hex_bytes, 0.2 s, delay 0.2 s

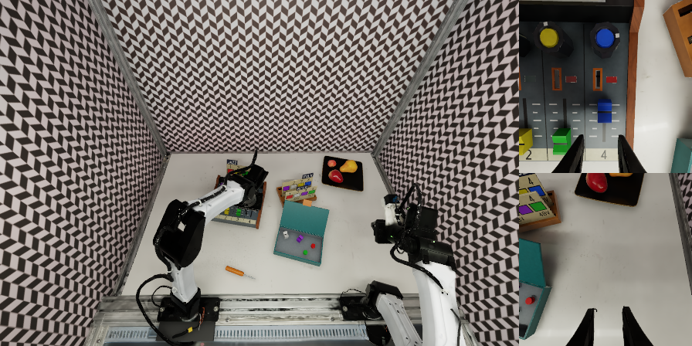R 402 692 341, 0 76 65, 100 0 1, 24. L -36 785 481, 6 94 33, 98 0 -18, 30. Camera 879, 0 77 64, 100 0 0

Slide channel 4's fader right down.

800800800800800800BB77FF81188980B81080391E
